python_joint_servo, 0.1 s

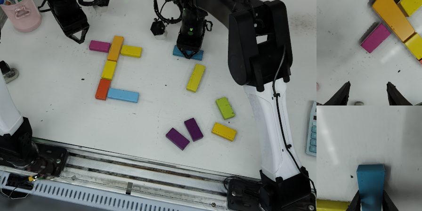R joints 30 142 118 -68 0 -54, 396 -57 16, -1 -1 -100, 100 -8 -1, 29. L joints -8 110 84 -65 0 41, 347 262 90, -1 1 -100, -73 -68 0, 54. Camera -131 -61 720, 43 8 -90, 18 -98 0
right.servo_j([0.521, 2.486, 2.061, -1.192, 0.004, -0.940])
right.gripper.move(0.029)
left.servo_j([-0.134, 1.914, 1.458, -1.129, 0.004, 0.712])
left.gripper.move(0.054)

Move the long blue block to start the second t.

right.servo_j([0.522, 2.487, 2.103, -1.233, 0.003, -0.921])
right.gripper.move(0.019)
